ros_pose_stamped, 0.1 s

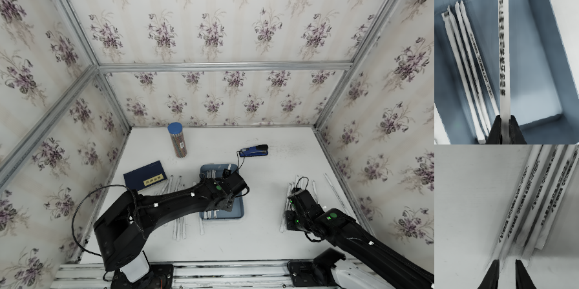R 174 -241 49, 36 3 -93, -7 -100 -5, 16. L 250 33 74, 38 -7 -92, -28 -96 -5, 7. Camera -60 51 789, 65 -1 -76, -2 -100 0
right_pose: {position: {x: 0.1743, y: -0.2409, z: 0.0490}, orientation: {x: -0.982, y: 0.037, z: -0.184, w: 0.020}}
right_gripper: {position: 0.0159}
left_pose: {position: {x: 0.2495, y: 0.0331, z: 0.0737}, orientation: {x: 0.970, y: -0.146, z: 0.197, w: 0.005}}
left_gripper: {position: 0.0066}

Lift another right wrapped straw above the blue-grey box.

right_pose: {position: {x: 0.1755, y: -0.2706, z: 0.0355}, orientation: {x: -0.957, y: 0.196, z: -0.208, w: -0.041}}
right_gripper: {position: 0.0165}
left_pose: {position: {x: 0.2529, y: 0.0354, z: 0.0745}, orientation: {x: 0.978, y: 0.008, z: 0.206, w: -0.007}}
left_gripper: {position: 0.0050}
